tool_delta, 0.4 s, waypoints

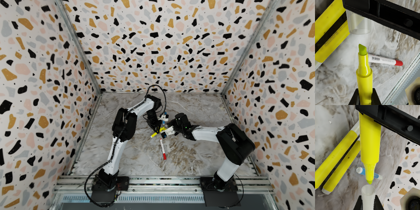R 88 799 489, -50 65 58, -41 -76 50, 14. L 8 798 434, 26 86 -43, 56 -50 -66, 14. Camera 875, 1 77 64, 100 -1 0

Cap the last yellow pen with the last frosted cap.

R500500498500500501486 L499499500500500499486
